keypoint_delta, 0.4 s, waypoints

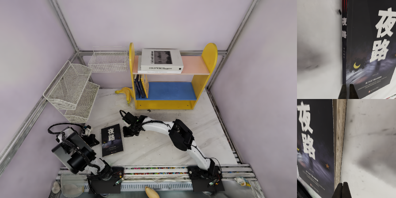R -166 849 348, -55 83 -6, 78 54 33, 0. L -351 841 293, 43 87 24, 84 -48 25, 0. Camera 893, 0 78 63, 100 0 0

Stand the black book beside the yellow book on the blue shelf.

R491510500496497503496497503 L489514502493504503492503504
